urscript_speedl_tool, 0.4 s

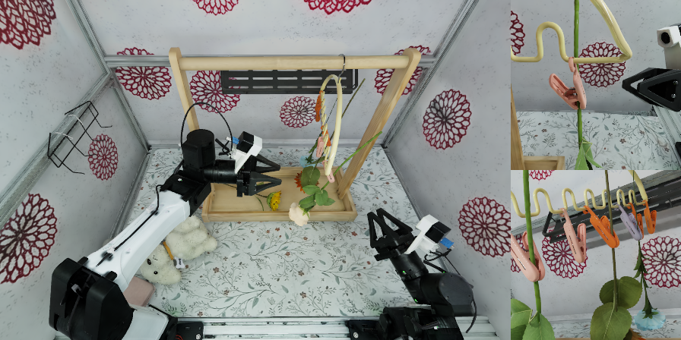R 298 507 277, -38 -25 89, 83 32 45, 35. L 46 435 350, 100 6 -2, -2 -3 -100, 42. Camera 798, 0 77 64, 100 0 0

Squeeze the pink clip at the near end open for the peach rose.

speedl(in_tool([0.001, 0.002, -0.002, 0.00, 0.00, 0.01]), a=5) # right
rq_move(159) # right
speedl(in_tool([0.000, 0.000, 0.000, 0.00, 0.00, 0.00]), a=5) # left
rq_move(136) # left
